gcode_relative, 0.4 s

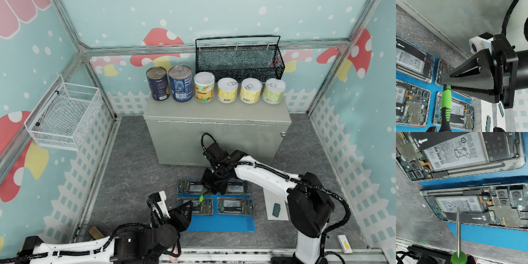R 247 36 102, -12 48 -87, -38 -83 -41, 10. L 161 99 177, 80 -47 -37, 0 -62 79, 39. Camera -91 35 908, 62 3 -78, 2 -100 -3

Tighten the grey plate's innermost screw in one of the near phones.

T1 G91 G1 X7.7 Y2.3 Z4.0 A1.0 B2.4 C-7.6 S0.0
T2 G91 G1 X-2.6 Y-5.5 Z-0.1 A-3.3 B0.1 C2.7 S40.0
